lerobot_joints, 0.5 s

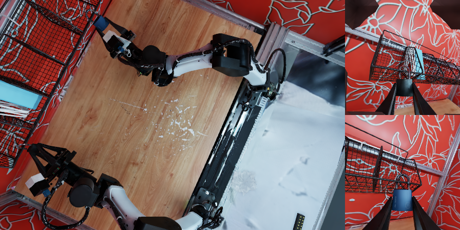R joints 24 128 85 67 37 -30, 584 -165 284, 91 -27 32, -36 -90 26, 37. L joints 1 120 74 65 16 -23, 583 261 290, 91 -28 32, -37 -88 29, 32. Camera 251 39 872, 3 -7 -100, -90 -43 0
{"right_j1.pos": 23.6, "right_j2.pos": 128.2, "right_j3.pos": 85.2, "right_j4.pos": 67.0, "right_j5.pos": 37.2, "right_j6.pos": -30.0, "right_grip.pos": 42, "left_j1.pos": 1.2, "left_j2.pos": 119.8, "left_j3.pos": 73.6, "left_j4.pos": 65.4, "left_j5.pos": 16.4, "left_j6.pos": -23.2, "left_grip.pos": 36}

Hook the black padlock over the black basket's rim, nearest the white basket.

{"right_j1.pos": 23.6, "right_j2.pos": 128.5, "right_j3.pos": 85.0, "right_j4.pos": 65.3, "right_j5.pos": 37.3, "right_j6.pos": -29.8, "right_grip.pos": 0, "left_j1.pos": 2.2, "left_j2.pos": 127.8, "left_j3.pos": 78.1, "left_j4.pos": 75.7, "left_j5.pos": 19.4, "left_j6.pos": -27.4, "left_grip.pos": 0}
